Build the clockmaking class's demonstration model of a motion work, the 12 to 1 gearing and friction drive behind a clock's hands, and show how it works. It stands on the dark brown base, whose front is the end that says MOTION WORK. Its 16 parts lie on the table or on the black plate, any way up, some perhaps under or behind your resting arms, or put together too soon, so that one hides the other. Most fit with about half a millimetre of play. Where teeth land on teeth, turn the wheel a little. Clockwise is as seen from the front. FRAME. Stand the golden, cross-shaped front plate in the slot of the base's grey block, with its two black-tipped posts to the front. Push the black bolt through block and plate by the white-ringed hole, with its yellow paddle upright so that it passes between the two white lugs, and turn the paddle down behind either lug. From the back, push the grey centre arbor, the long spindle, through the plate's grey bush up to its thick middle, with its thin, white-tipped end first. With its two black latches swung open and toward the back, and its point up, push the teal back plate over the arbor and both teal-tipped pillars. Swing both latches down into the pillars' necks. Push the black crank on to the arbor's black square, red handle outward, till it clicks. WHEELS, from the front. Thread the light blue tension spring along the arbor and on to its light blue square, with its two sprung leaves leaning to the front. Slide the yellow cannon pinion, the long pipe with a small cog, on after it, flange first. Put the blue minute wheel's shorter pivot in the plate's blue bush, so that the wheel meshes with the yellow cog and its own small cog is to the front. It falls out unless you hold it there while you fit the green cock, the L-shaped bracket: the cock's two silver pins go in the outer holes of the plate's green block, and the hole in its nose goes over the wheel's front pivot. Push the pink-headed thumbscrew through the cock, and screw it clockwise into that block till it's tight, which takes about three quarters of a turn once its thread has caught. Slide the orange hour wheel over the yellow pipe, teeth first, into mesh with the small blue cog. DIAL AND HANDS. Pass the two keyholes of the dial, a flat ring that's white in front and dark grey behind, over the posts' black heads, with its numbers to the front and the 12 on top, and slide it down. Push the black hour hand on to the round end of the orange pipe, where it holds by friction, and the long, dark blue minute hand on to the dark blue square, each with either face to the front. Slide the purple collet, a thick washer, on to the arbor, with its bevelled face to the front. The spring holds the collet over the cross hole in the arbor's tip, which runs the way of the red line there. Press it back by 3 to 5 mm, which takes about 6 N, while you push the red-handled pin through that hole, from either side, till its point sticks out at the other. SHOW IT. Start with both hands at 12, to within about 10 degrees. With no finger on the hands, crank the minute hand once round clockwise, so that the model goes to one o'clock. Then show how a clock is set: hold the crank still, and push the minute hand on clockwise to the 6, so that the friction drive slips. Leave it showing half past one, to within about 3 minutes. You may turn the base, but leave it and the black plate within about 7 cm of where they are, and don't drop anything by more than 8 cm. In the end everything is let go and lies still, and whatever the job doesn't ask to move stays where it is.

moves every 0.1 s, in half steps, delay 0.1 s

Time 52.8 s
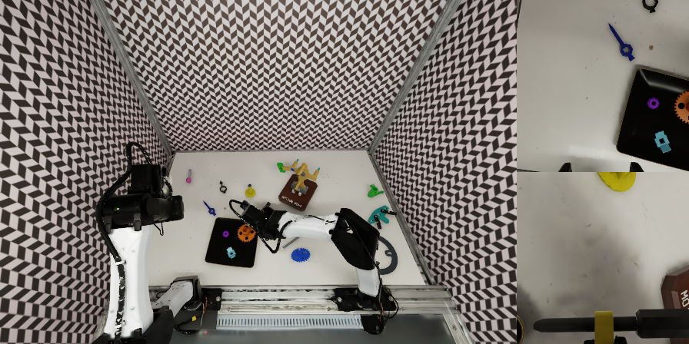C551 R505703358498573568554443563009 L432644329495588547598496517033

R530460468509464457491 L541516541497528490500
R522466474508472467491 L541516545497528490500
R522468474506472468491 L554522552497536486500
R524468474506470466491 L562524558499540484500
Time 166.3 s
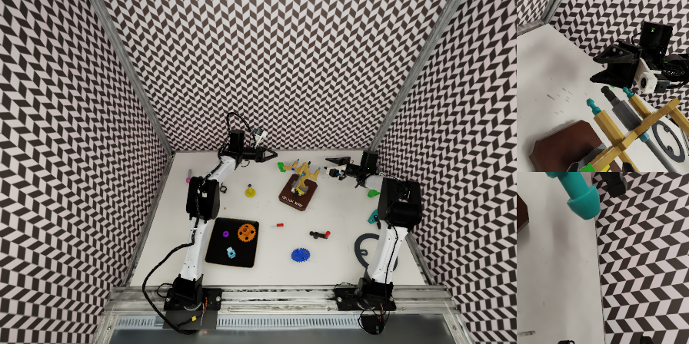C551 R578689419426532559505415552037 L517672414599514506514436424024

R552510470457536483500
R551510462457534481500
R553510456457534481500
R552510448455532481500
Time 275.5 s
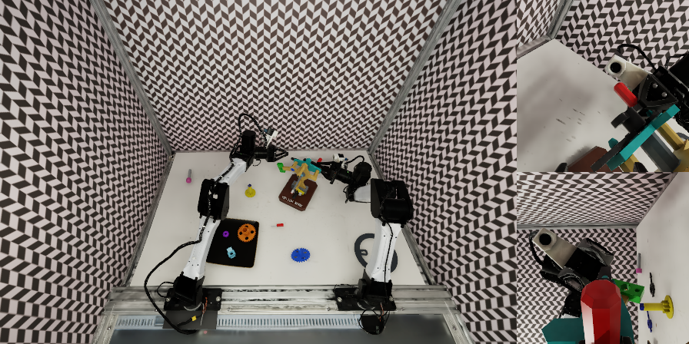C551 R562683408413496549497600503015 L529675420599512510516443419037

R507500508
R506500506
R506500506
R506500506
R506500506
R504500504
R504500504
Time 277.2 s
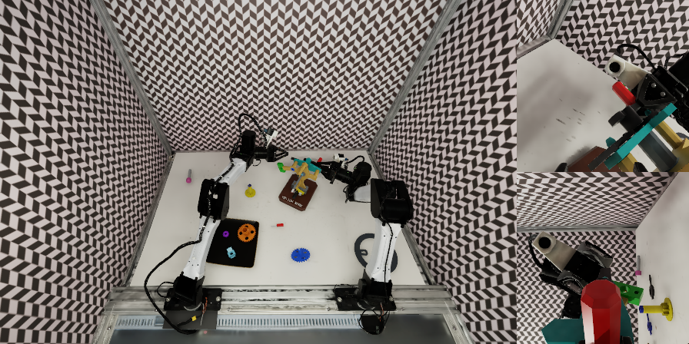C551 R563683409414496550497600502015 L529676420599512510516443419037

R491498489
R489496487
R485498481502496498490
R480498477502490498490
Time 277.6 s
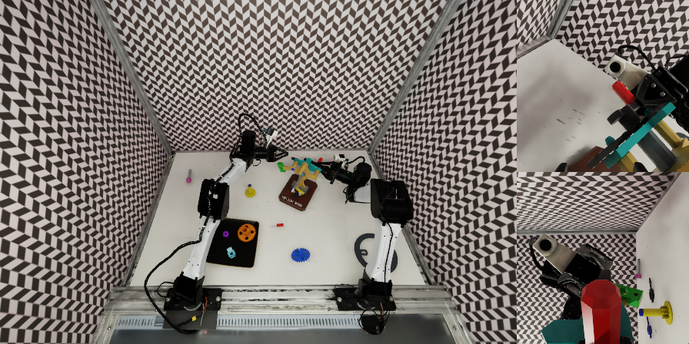C551 R563683409415496552497600503015 L529676420599512510516443419037

R474498472502486498490
R470500468500484498490
R472500468500484498490
R472500468500484498490
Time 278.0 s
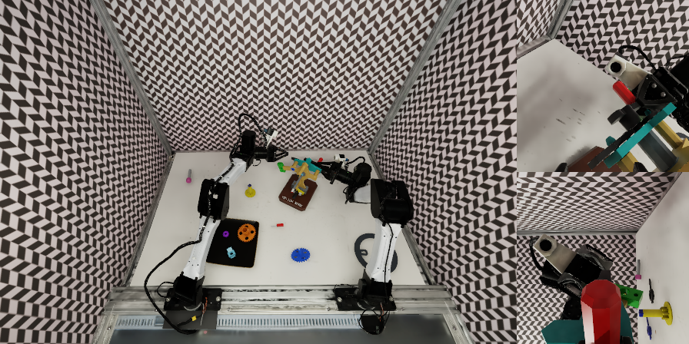C551 R563683409415496552497600503015 L529676420599512510516443419037

R474500470500484498490
R478500475500488500490
R483498481500490500490
R485498485500494500490
R489498489500496500490
R489498489
R489498489
R489498489
R489498489
R489498489
R489498489
R491498489
R491498491
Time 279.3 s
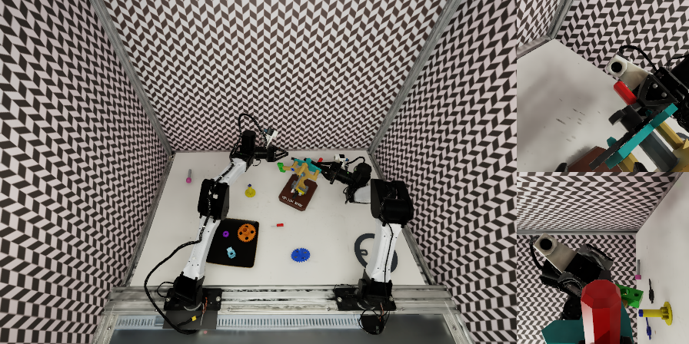C551 R563683409415496552498600504015 L529676420599512510516443419037

R491498491
R491498493
R491498493
R494500494
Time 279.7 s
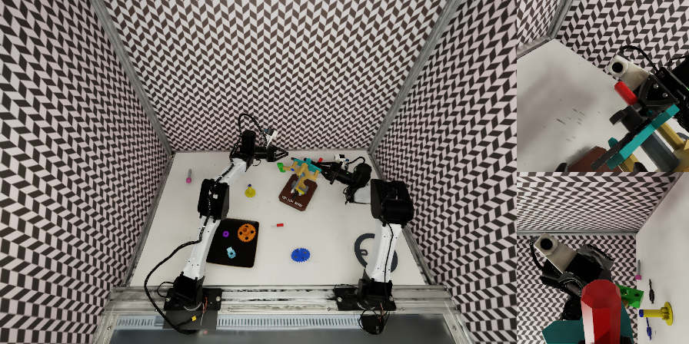C551 R563683408415496552498600504015 L529676420599512510516443419037

R494500494
R494500494
R496500494
R496500494
R496500496
R496500496
R496500496
R496500496
R496500496
R496500496
R500500500
R504500506
R509500509
R509500509
R509500509
R509500509
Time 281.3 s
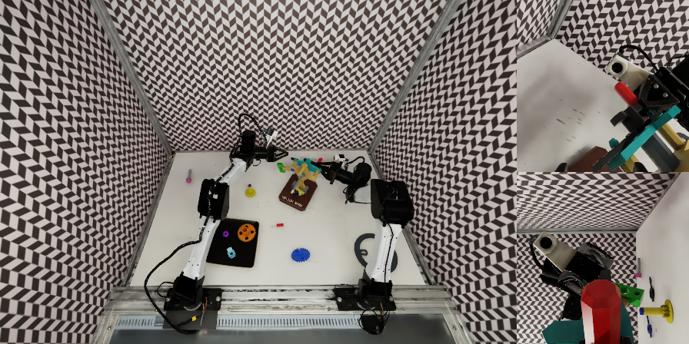C551 R563683408414496551497600503015 L529676420599512510516443419037

R509500509
R509500509
R509500509
R509500507
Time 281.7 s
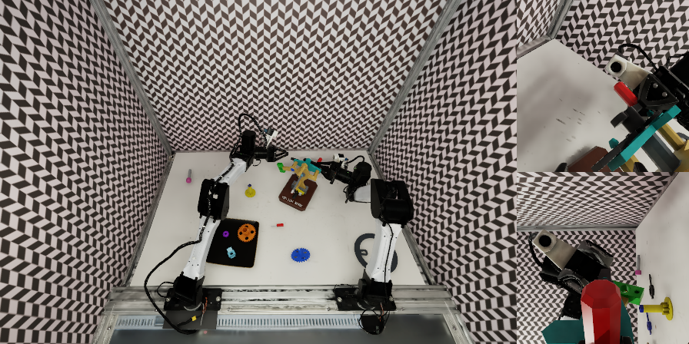C551 R562683408413497549498600503015 L529676420599512510516443419037

R509500507
R509500507500506500490
R509500507500506500490
R509500507500506500490
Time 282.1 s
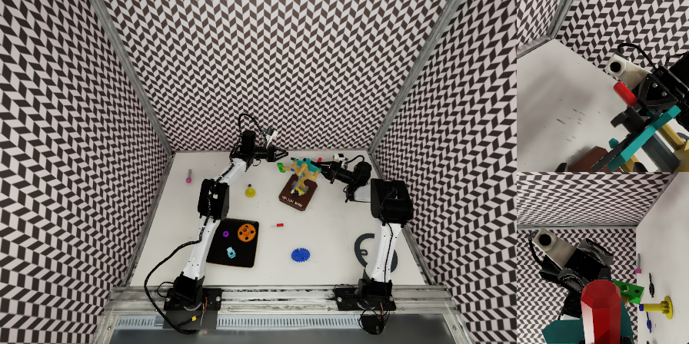C551 R563683409413496549498600503015 L529676420599512510516443419037

R507500508
R507500508
R506500506
R506500506
R506500506
R506500504
R504500504
R504500504
R504500504
R504500504
R504500504
R504500504
R504500502
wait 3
R500498500
R496498498
R496498494
R497498492
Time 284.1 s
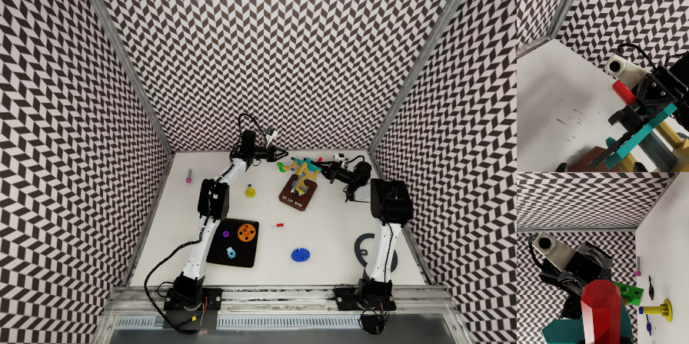C551 R563683409414497551498600503015 L529676420599512510516443419037

R495498490502500500490
R493498488
R491498487
R487496485
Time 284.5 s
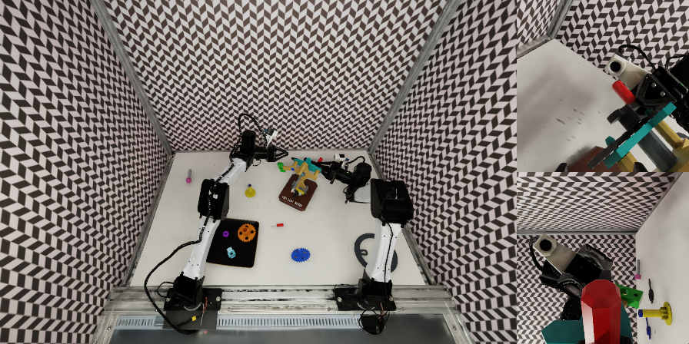C551 R563683409415496552498600504015 L529676420599512510516443419037

R483498481500492498490
R476498476500488498490
R472498472500484498490
R468500468498482498490
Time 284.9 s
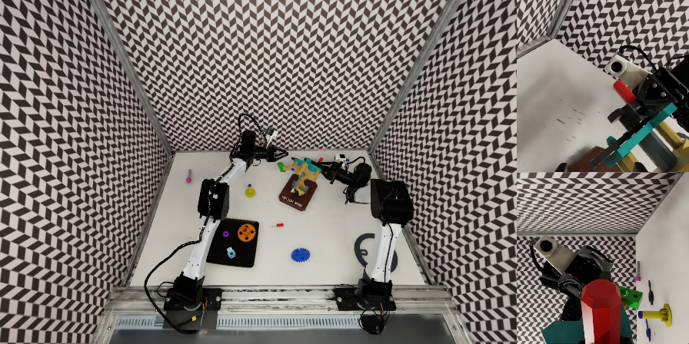C551 R563683409415496553498600504015 L529676420599512510516443419037

R470500470498482498490
R472500470498484498490
R472500472498484498490
R476500476498486498490
R481500481498488498490
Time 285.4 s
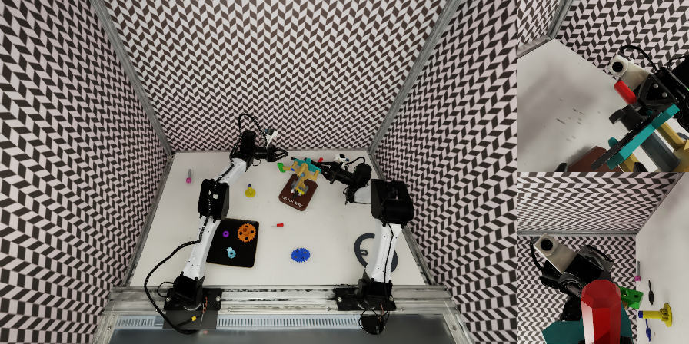C551 R563683408415496553498600505015 L529676420599512510516443419037

R485500487498492500490
R489498491498494500490
R489498491
R487498491498494500490
R487498491498494500490
R487498491498494500490
R487500491498494500490
R487500491498494500490
R489498491498494500490
R489500491
R489500491
R489500491
R491500493
R491500493
R493500492
R494500494
R494500494
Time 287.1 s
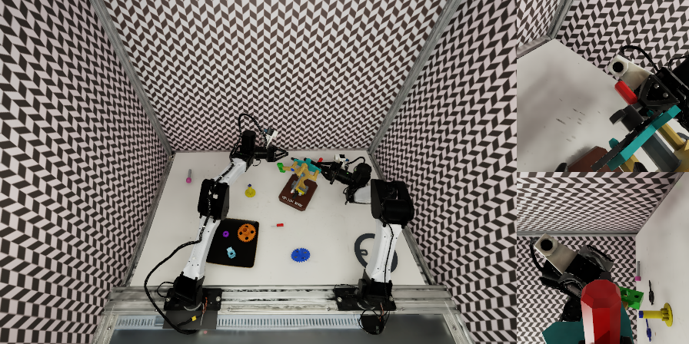C551 R563683408415496553498600504015 L529676420599512510516443419037

R494500494
R494500494
R494500494
R494500494
R494500494
R494500494
R496500496
R496500496
R496500496
R496500496
R496500496
R496500496
R496500496
R496500496
R496500496
R496500496
R500500500
R504502506
R509502509498496498490
R509502509
R509500509
R511500509
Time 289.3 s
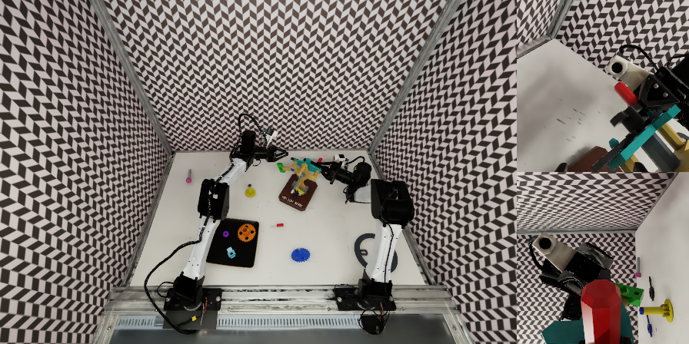C551 R562683408414497551498600502015 L529676420599512510516443419037

R511500511
R511500511
R511500511
R511500509
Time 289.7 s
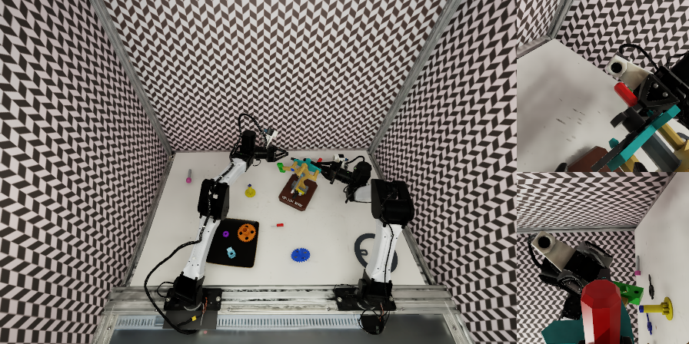C551 R562683408413498550498600501015 L529676420599512510516443419037

R511500509
R511500509
R511500509
R511502509
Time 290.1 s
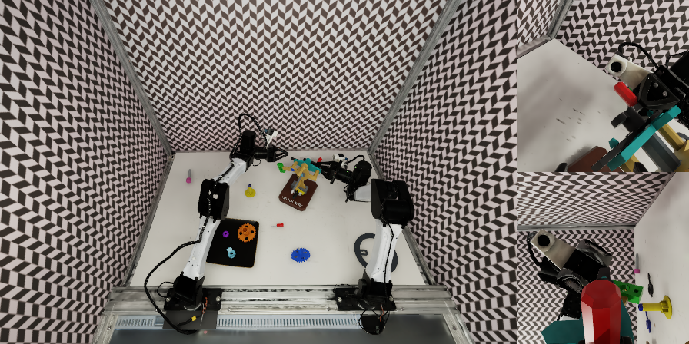C551 R562683408413498549498600502015 L529676420599512510516443419037

R509502509502506502490
R509502507502506502490
R509500507500506502490
R509500507498506502490
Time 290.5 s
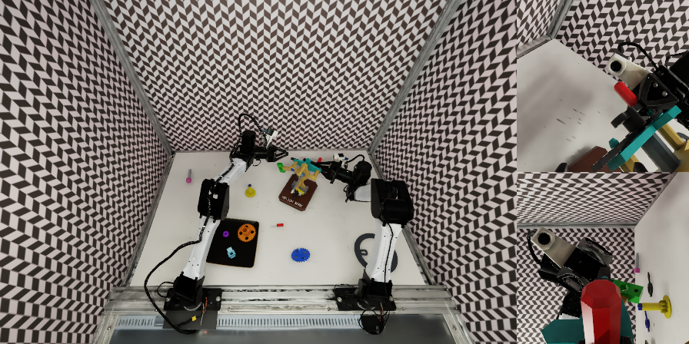C551 R562683408413497548498600503015 L529676420599512510516443419037

R509500507498506502490
R509500507498506500490
R509500507500506500490
R507500508500506500490
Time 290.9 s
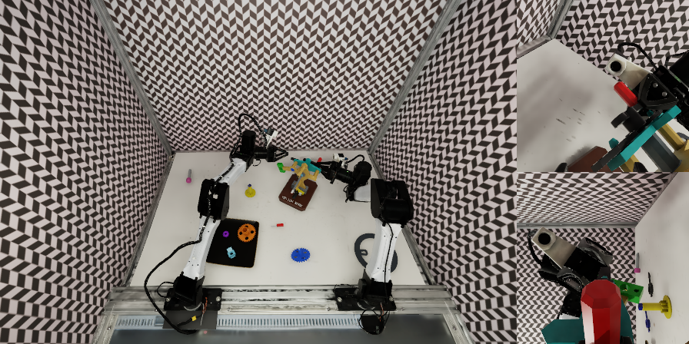C551 R562683408413497549498600503015 L529676420599512510516443419037

R507500508498506500490
R506500506
R506500506
R506502506
R506502506
R504500504
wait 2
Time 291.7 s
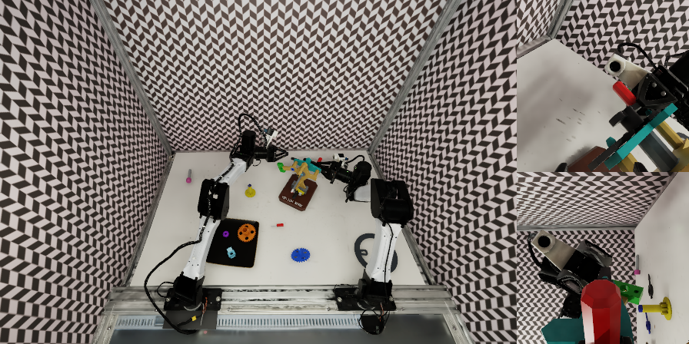C551 R563683409413497550498600502015 L529676420599512510516443419037

hold
hold
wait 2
R500498500502500500517
R500500500500500500517
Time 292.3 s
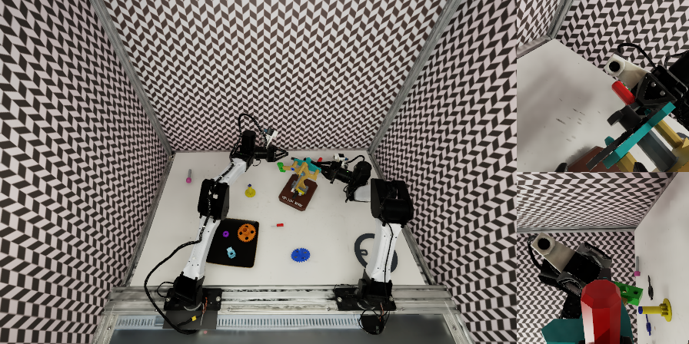C551 R563683409414497550498600502017 L529676420599512510516443419037

R500500500500500500515
hold
hold
hold
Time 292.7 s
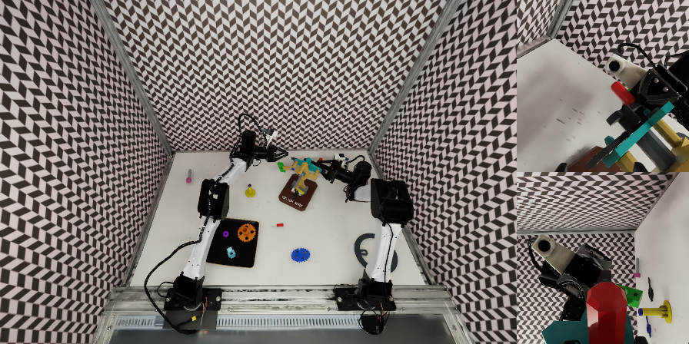C551 R563683410414497551498600502031 L529676420599512510516443419037

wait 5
R515500485502496500500
R530498474502494500500
R542500465502494500500
R547500463
R536496465
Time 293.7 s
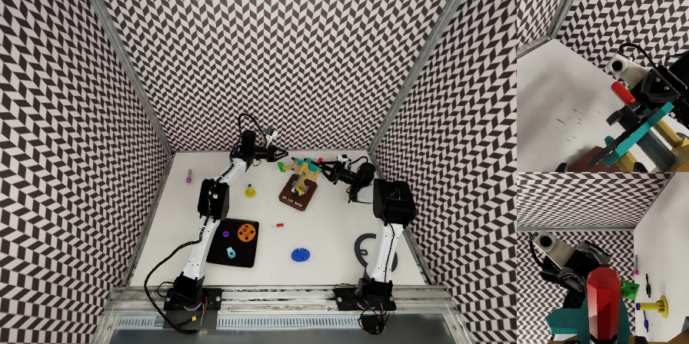C551 R569684407414497550498600502031 L529676420599512510516443419037

R525492478504496498500
R519492489506498496500
R520496495506500494500
R522498498504502494500
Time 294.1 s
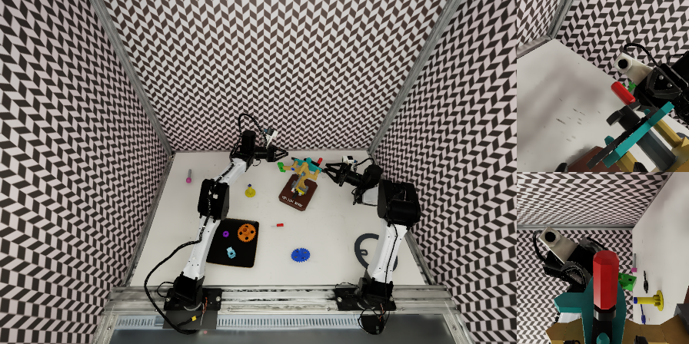C551 R573683405413497550500600505031 L529676420599512510516443419037

R522498500504502494500
R520498501504502496500
R518496503506502496500
R516496503506502496500
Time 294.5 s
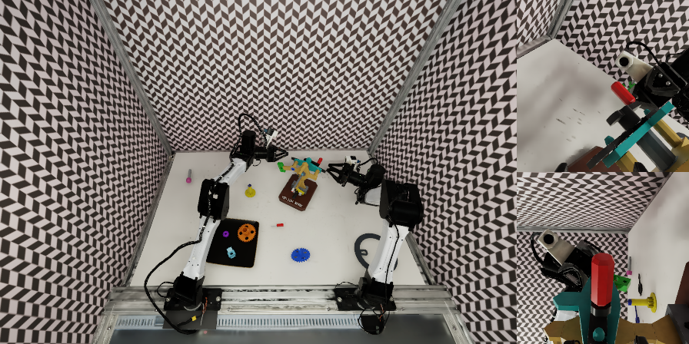C551 R576684405414499552502600506031 L529676420599512510516443419037

R512494503
R506494502
R504494502
R502494500
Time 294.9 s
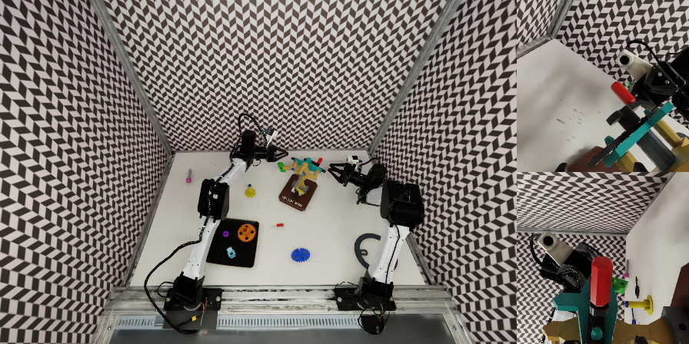C551 R577684406415499552503600507031 L529676420599512510516443419037

R502492500
R502494500
R502494500
R502494500
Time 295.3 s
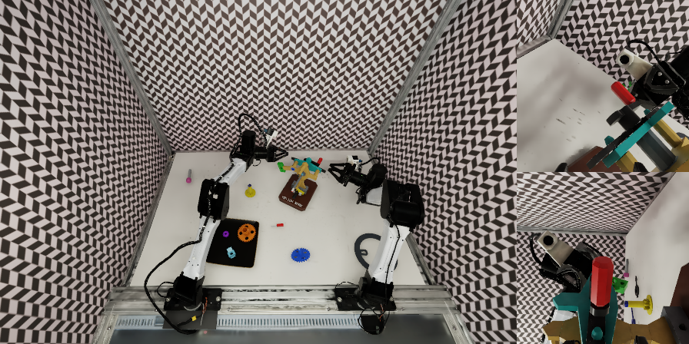C551 R577684406415499552504600508031 L529676420599512510516443419037

hold
hold
hold
hold
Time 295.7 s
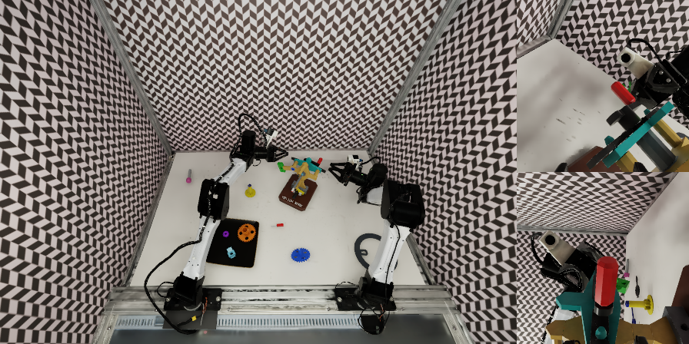C551 R577683406415499552504600508031 L529676420599512510516443419037

hold
R500500530509502487530
R498500558520504475530
R493500575528506464516
R491514573527506458500
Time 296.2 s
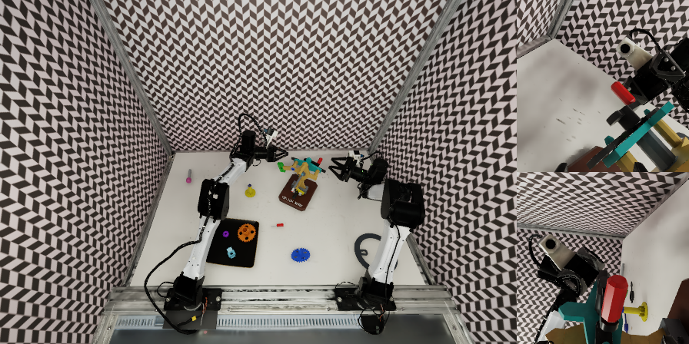C551 R579678413415501553513597520061 L529676420599512510516443419037

R480534562521504454500
R474544554517502453500
R473550544515500451500
R474556536513496451500
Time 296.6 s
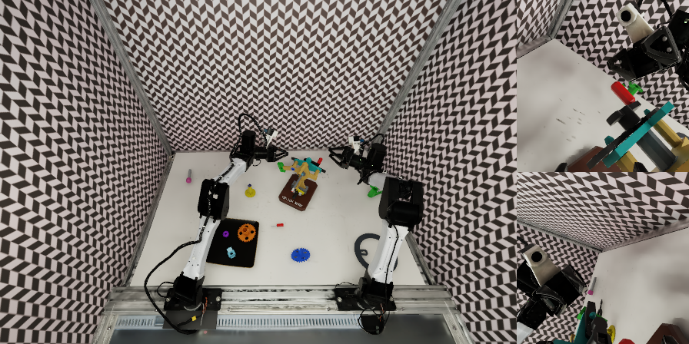C551 R578675422417509555532588534061 L529676420599512510516443419037

R474562526510492449500
R473566518508490449500
R470574506506486449500
R470576498502482450500
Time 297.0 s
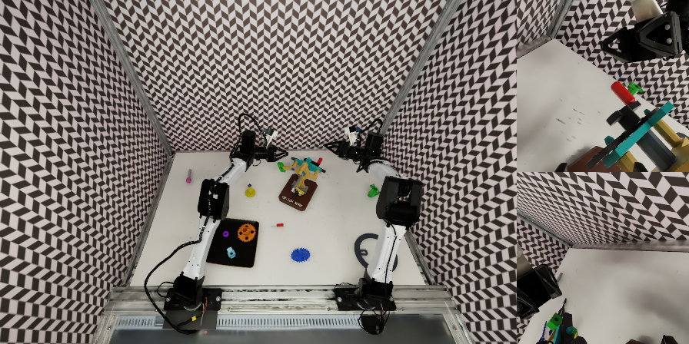C551 R576671427419521555552571548061 L529676420599512510516443419037

R469574490502478450500
R469568482503476452500
R468566470501472452500
R467566464501470454500
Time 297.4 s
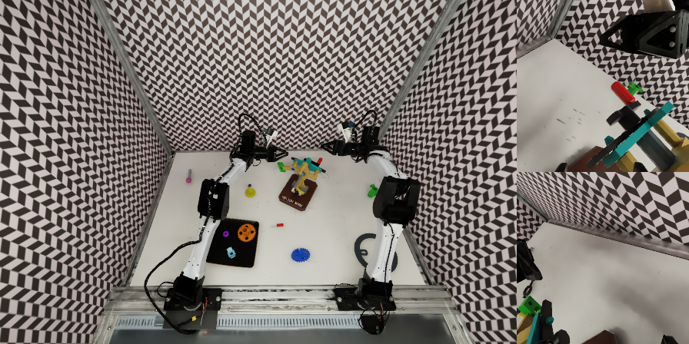C551 R573670427422535551562551560061 L529676420599512510516443419037

R469564458499466456500
R470564450499462456500
R472560444497460458500
R471558436497458460500
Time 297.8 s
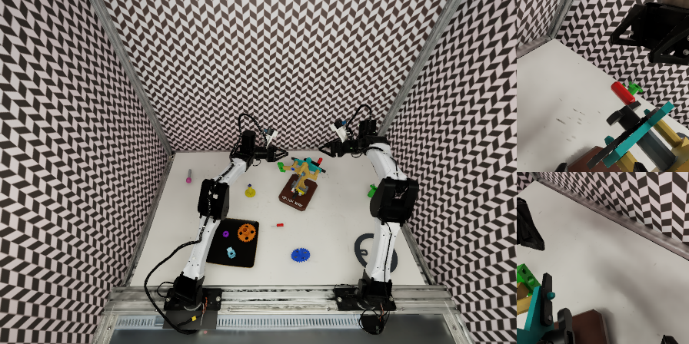C551 R570668422424550543560527575061 L529676420599512510516443419037

R471556434493458464500
R474554438492462469500
R478554443488466475500
R483558455485476483500
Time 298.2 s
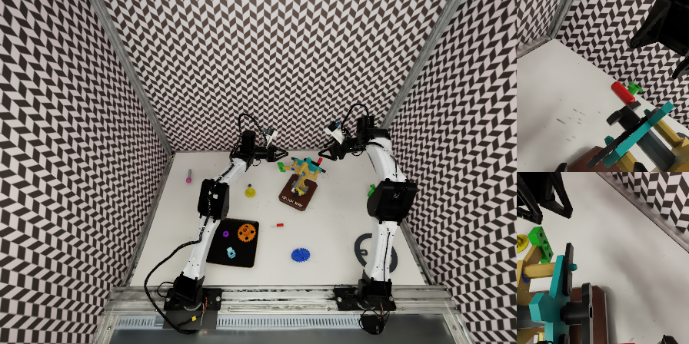C551 R567666416427559534550513585061 L529676420599512510516443419037

R480564467483482489500
R476568476481486491500
R471566482483488493500
R469566484484488495500
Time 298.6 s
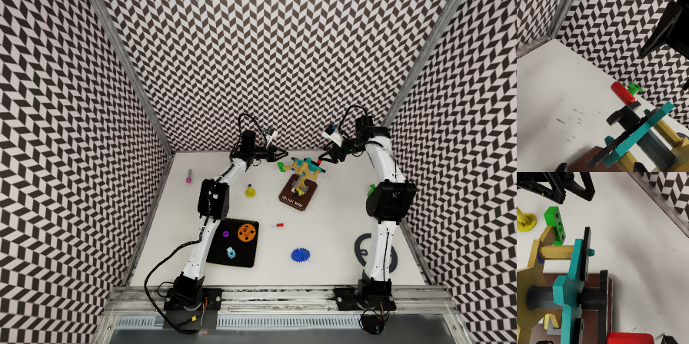C551 R566667412428564529543508590061 L529676420599512510516443419037

R471566486484490495500
R473568484482490495500
R477568486480492497500
R481564487480494497500
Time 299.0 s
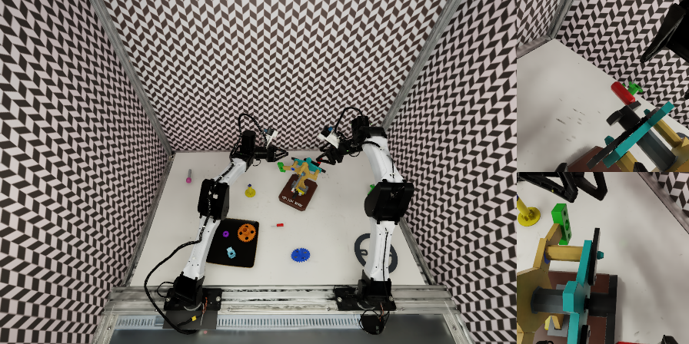C551 R563667411429565527540506592061 L529676420599512510516443419037

R485564489480498499500
R485562491478498500500
R485560491480498499500
R485552493482498499500
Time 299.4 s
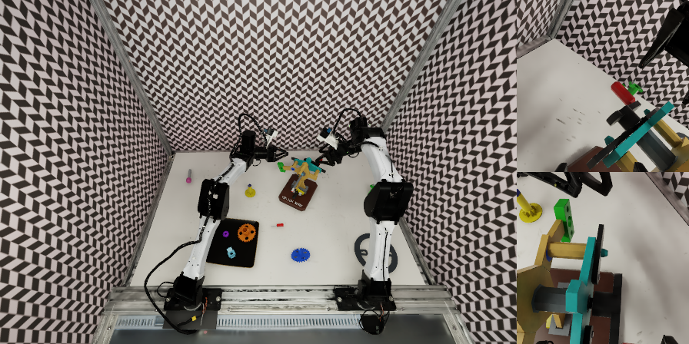C551 R563669410429565525539507592061 L529676420599512510516443419037

R487546493484498499500
R493534492486500501500
R498518494492502501500
R502506496
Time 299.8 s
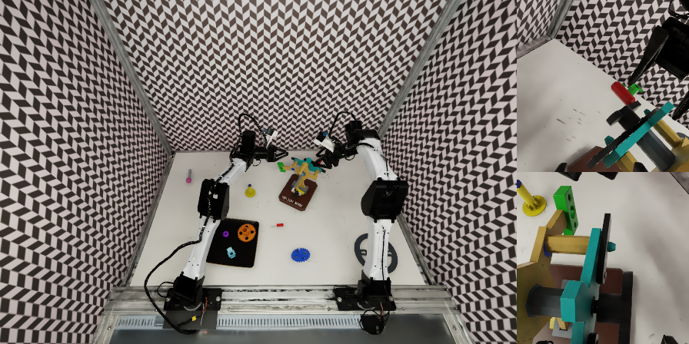C551 R561676409429567520538513592061 L529676420599512510516443419037

hold
R500490502
R500488504
R500488504
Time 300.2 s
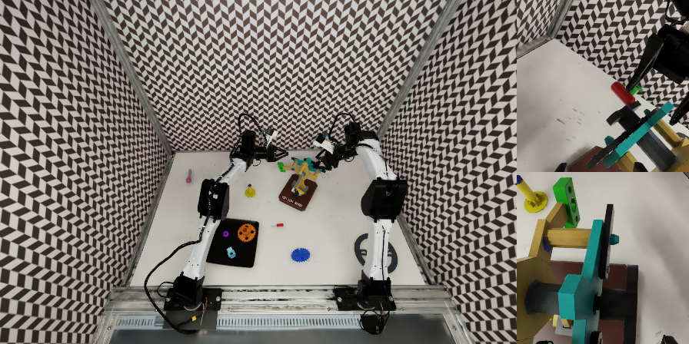C551 R561677409429568519538515591061 L529676420599512510516443419037

R500490502
R500490502
R500490500
R500492498
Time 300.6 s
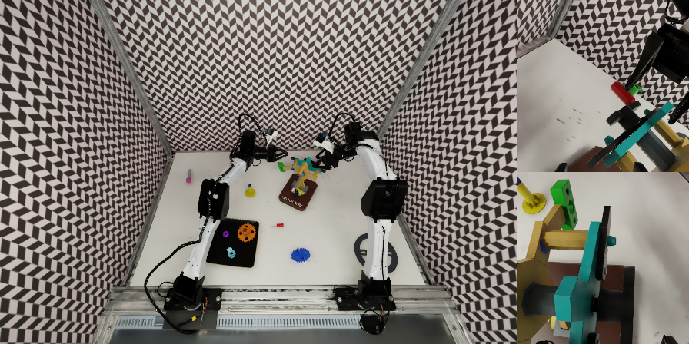C551 R561677410429567520538514591061 L529676420599512510516443419037

R500492498
R500490498
R500490498
R500490498
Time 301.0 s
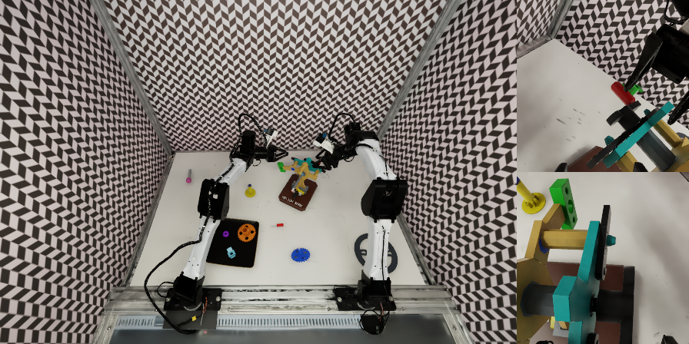C551 R561677410429567520539514591061 L529676420599512510516443419037

R500490498
R500496500
hold
hold
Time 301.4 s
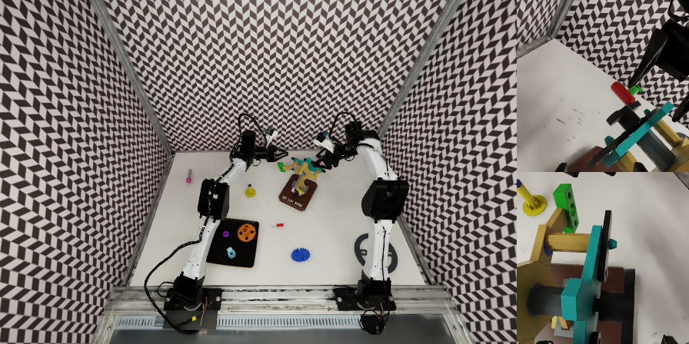C551 R561675409429567520539513591061 L529676420599512510516443419037

hold
R494508504
R489512509
R489512509
R485516509
R485522511500498500500
